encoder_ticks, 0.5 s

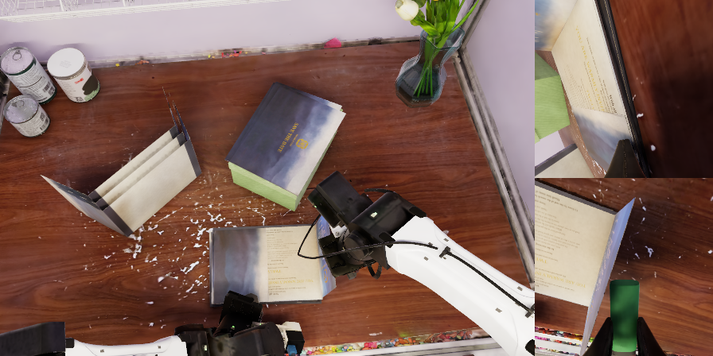R joints 39 88 64 -59 3 17, 229 -130 99, 13 3 -99, 37 -93 2, 23. L joints -76 89 30 -3 -37 42, 164 41 22, 65 -23 -72, -68 24 -69, 0. Camera 9 -6 874, 43 2 -90, 1 -100 -2
2494,3049,2774,1376,2088,2245,23,1185,3062,2394,2010,1630,2528,0

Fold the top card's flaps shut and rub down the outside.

2577,3156,2895,1414,2099,2348,0,1184,3080,2396,2012,1622,2512,0
